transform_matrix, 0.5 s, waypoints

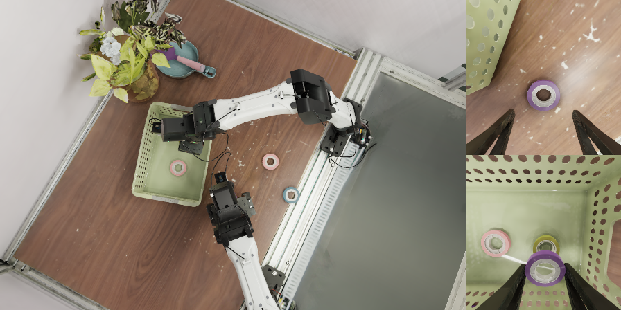R 429 -30 58, 31 9 -95, 31 -95 1, 53. L 220 93 39, 16 -19 -97, -71 -70 2, 85. Camera 213 79 942, 8 -14 -99, -89 -45 0
right matrix: 0.899 0.309 0.310 0.429 0.297 -0.951 0.087 -0.030 0.322 0.014 -0.947 0.058; gripper: 0.053
left matrix: 0.681 -0.714 0.162 0.220 -0.689 -0.699 -0.190 0.093 0.249 0.017 -0.968 0.039; gripper: 0.085

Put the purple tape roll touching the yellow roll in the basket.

right matrix: 0.880 0.316 0.353 0.443 0.295 -0.949 0.115 -0.028 0.372 0.003 -0.928 0.045; gripper: 0.012
left matrix: 0.668 -0.709 0.227 0.232 -0.668 -0.706 -0.236 0.080 0.328 0.006 -0.945 0.015; gripper: 0.086
